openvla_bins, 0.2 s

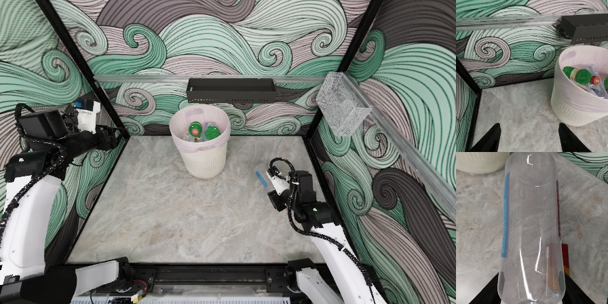R 188 151 693, -17 -4 98, 87 -48 13, 57. L -386 -75 595, 19 -43 88, 98 15 -14, 64. Camera 801, 0 -65 -76

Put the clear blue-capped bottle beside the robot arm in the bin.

109 99 119 133 118 133 142 128 128 128 128 128 128 176
